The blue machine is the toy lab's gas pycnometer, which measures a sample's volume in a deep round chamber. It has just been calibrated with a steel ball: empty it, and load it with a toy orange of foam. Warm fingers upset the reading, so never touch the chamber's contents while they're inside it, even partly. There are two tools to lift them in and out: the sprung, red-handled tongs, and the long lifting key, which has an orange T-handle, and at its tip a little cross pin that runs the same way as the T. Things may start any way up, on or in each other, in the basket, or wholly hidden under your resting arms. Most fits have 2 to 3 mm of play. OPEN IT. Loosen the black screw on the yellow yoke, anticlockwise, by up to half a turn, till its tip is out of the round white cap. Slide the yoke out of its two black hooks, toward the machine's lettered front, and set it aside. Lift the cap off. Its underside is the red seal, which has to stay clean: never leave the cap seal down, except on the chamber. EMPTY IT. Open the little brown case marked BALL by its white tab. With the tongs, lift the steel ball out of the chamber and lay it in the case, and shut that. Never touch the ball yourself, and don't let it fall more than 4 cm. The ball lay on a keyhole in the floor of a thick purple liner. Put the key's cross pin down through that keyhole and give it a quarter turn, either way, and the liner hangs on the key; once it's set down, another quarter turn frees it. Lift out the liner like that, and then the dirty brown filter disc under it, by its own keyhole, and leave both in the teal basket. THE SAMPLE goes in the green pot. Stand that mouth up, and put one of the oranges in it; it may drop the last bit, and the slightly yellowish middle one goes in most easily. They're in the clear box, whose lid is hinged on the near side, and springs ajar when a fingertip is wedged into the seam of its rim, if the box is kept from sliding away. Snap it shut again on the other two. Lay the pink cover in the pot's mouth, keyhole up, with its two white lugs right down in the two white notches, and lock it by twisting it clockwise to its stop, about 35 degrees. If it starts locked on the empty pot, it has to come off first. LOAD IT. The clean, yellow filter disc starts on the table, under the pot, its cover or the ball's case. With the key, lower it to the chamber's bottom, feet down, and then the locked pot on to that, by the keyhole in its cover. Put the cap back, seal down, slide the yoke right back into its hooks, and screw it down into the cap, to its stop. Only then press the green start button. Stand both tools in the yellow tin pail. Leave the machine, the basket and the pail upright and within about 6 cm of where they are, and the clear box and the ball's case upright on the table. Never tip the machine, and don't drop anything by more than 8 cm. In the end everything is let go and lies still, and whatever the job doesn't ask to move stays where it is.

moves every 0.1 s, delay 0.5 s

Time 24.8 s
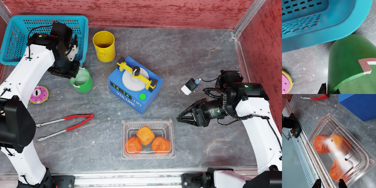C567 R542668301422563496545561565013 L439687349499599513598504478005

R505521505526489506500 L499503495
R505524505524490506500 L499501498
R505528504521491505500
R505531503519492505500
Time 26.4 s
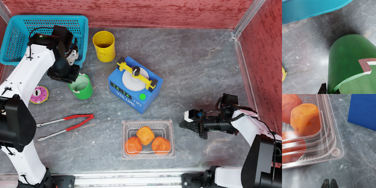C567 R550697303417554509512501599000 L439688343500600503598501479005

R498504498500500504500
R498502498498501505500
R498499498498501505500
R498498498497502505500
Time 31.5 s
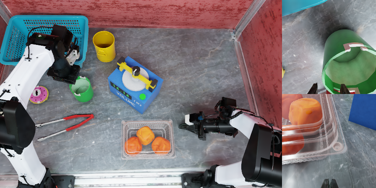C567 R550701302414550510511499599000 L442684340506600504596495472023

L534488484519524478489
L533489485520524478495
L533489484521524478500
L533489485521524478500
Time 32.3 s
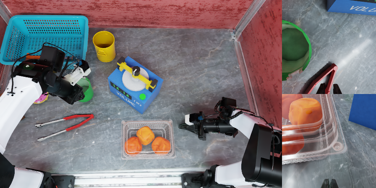C567 R550701302414550510511499599000 L456681322542590513574474438007

L532490487525523479500
L530491488525522479500
L529495487524522479500
L529497487524521480500
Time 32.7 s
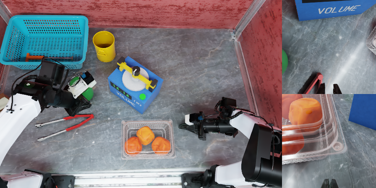C567 R550701302414550510511499599000 L463684315558580515557473422007

L528500486523520481500
L527502486521520482500
L521495492518515485500
L520496495517514485500
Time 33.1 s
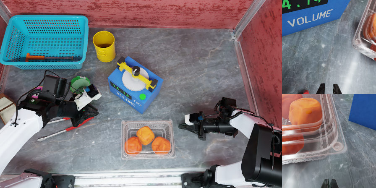C567 R550701302414550510511499599000 L471689309573567514536479409007

L519498495516513486500
L518502493514513487500
L516500493513512488500
L514494496513510488500
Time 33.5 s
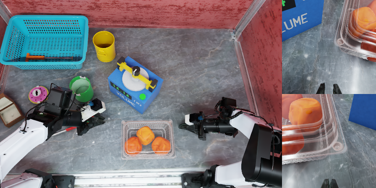C567 R550701302414550510511499599000 L476694304581558510521487403007

L512493497512509489500
L510493496510508491500
L509494495509508492500
L509495494508508492500
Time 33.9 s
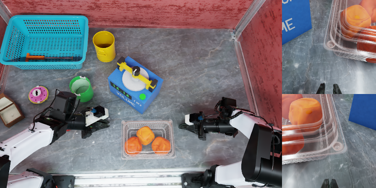C567 R550701302414550510511499599000 L480699302585553507514491401007

L508497493507507492500
L507496493506507493500
L505493495506506493500
L505490497506505494500
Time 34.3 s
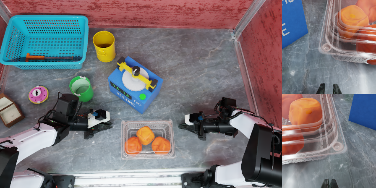C567 R550701302414550510511499599000 L482700302587549506509495401007

L504490497506505494500
L504491496505505495500
L503491495505505495500
L502493496504504496500
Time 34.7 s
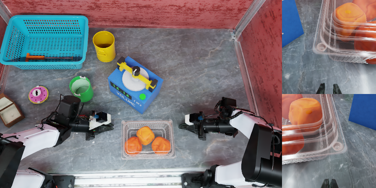C567 R550701302414550510511499599000 L483702301588547504507496400007

L502494497503503497500
L501495499502501498500
L501497500
L500498500
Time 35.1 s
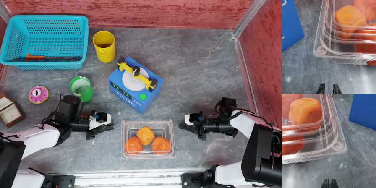C567 R550701302414550510511499599000 L484701301589545504505499400007

hold
hold
hold
hold
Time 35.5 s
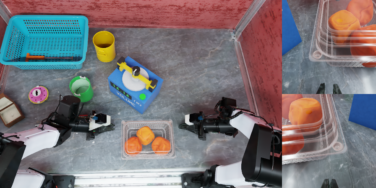C567 R550701302414550510511499599000 L484700300590542503502501400007

hold
R497499500500501500500 L503500500
R494499500499501500500 L506500500498499500500
R490498499 L510499500
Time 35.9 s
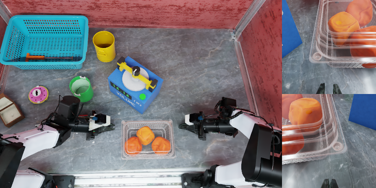C567 R550701302414550510511499599000 L484700300591542503502502400007

R486497497 L512499501
R485497495 L511501502499497501500
R486497496 L509502504499497502500
R489497498500501500500 L506504506499496502500
R489498498 L504505506499497502500
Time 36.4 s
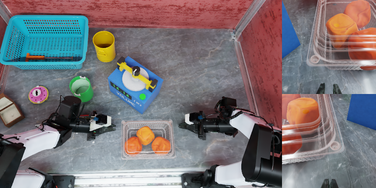C567 R549701303414550511512499599000 L486699299591541501501501400007

R491498498501500501500 L502505506500497502500
R492499497 L501505506499497502500
R494499497 L501504506500497502500
R495498496 L502502506500498501500
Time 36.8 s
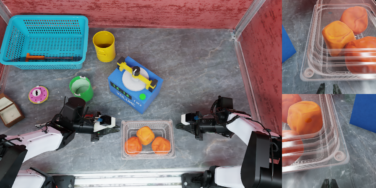C567 R546700302415551510512500599000 L489698298591541500500501400007

R495496496 L503500505501499500500
R494495496501499503500 L505497505502500499500
R494496495 L504497505
R492495494500498504500 L504497505502500499500
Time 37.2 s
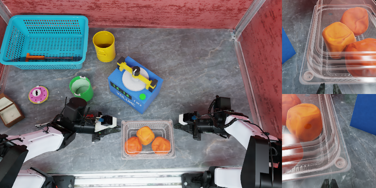C567 R544700302415551511512500599000 L490698298591541501500501400007

R491493493500498505500 L504497505
R490493493499498506500 L504497505
R490493492499498506500 L504497505
R490493492499498506500 L504497504
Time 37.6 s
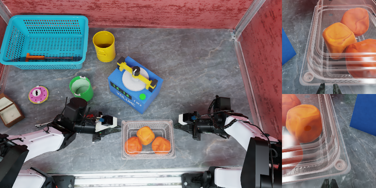C567 R544700302415551511512499599000 L491698298591540501500502400007

R490493492499498506500 L504497504
R490493492499498506500 L503497505
R490493492499498506500 L503497504
R490493493499498506500 L503497504
R490493493499497506500 L503497504
R490493493499497506500 L503497504
R490493493499497506500 L503497504
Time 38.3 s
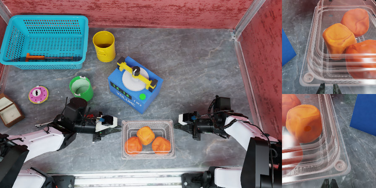C567 R544700302415551511513499599000 L491698298592540501500501400007

R490493493499497506500 L503497504
R490493493499497506500 L503497504
R490493493499497506500 L503497504
R490493493499497506500 L503497504
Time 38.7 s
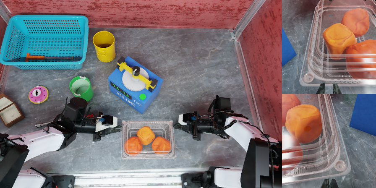C567 R544700302415551512513498599000 L491698298592540501501502400007

R490493493499497506500 L503497504
R490493493499497506500 L504495506507500498500
R490493493499497506500 L504494508512500498500
R490493493499497506500 L505493509519500498500
R490493492498497506500 L505492509526500497500
R490493492498497506500 L505492507530500497500
R490492492498497506500 L505492504531500497500
R490492491498497506500 L505493501530501498500
R490492492498497506500 L504495499528501499500
R490492492498497506500 L504498497521502500500
R490492492498497506500 L503501495515502500500
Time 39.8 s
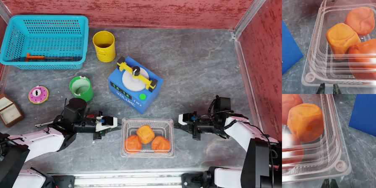C567 R544700302415552512513498599000 L491697300592539509502518402007

R490492492498497506500 L503502494509503501500
R490492491498497507500 L503502493506503501500
R490492491498497507500 L503503492504503501500
R490492492498497507500 L503503491503503501500
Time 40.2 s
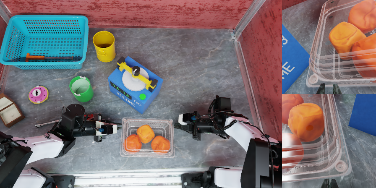C567 R544700302415552512513498599000 L491697301592536518504539408007

R489492492498497507500 L503503490502504500500
R490492491498497507500 L503503490501504500500
R490492491498497507500 L503503490501505500500
R490492492498497507500 L503503490501505501500
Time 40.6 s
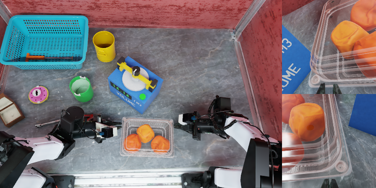C567 R544700302415552512513498599000 L491696302591535521504544410007

R489492491498497507500 L503503490501505501500
R489492491498497507500 L503503490500505501500
R490492492498497507500 L503503490500505501500
R490492492498497507500 L503503490500504501500
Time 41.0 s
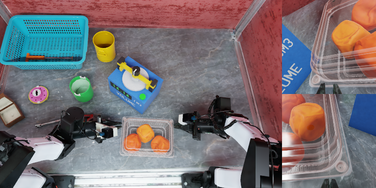C567 R544700302415552512513498599000 L491696302591535522505544411007

R490492491498497507500 L503503490500504501500
R490492491498497507500 L503503490500504501500
R489492491498497507500 L501506489494504502500
R489492492498497507500 L500509488489504503500
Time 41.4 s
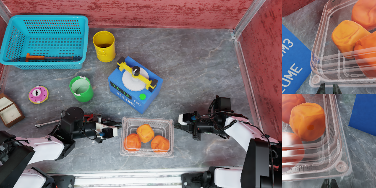C567 R544700302415552512513498599000 L491696302591535522505545411007

R492490487496497506500 L501509488481503504492
R495487483495496506500 L501509488474503504492
R500480481495496505500 L502506490469502504500
R505473483496496505500 L502505489467503503500
R510468491500498503500 L501503488467503503500
R515468496 L499502489468502503500
R516475502504501500500 L497496488472501503500
R516482505504502498500 L495491487477500504500
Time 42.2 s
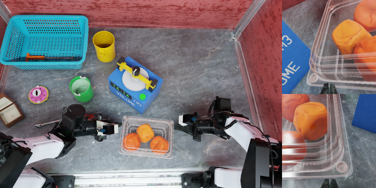C567 R545700299415552509512502599000 L492697303590539519505533406000

R510490503503501498500 L493481482483500503500
R507494502503500498500 L492470480490500502500
R506496501502500498500 L492466476493500501500
R506497502502500497500 L493468472494500501500
